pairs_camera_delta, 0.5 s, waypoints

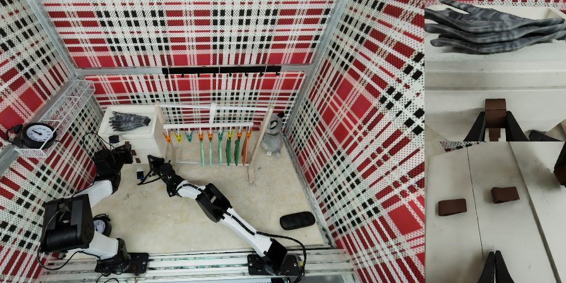R -339 86 991, -69 -59 42, 20 -71 -68, 0. L -420 26 898, 1 -59 81, 100 0 -1, 20. Camera 885, 0 -67 -75

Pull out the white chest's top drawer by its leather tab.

R: position x=+11 y=-8 z=+7 rotation rx=-0.5 ry=+1.5 rz=+1.7 | L: position x=+4 y=+5 z=-13 rotation rx=+0.9 ry=+1.3 rz=+1.5 grip=-20
